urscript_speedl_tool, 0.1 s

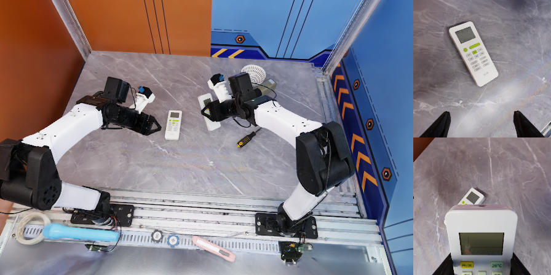R 22 702 524, -62 66 42, 74 32 59, 52. L -189 724 469, 49 82 29, 81 -30 -51, 70. Camera 842, 1 86 50, 100 -1 0

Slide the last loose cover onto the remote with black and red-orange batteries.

speedl(in_tool([-0.033, 0.011, 0.059, -0.42, -0.41, 0.37]), a=5) # right
rq_move(223) # right
speedl(in_tool([-0.033, -0.042, -0.003, 0.42, -0.43, -0.41]), a=5) # left
rq_move(62) # left
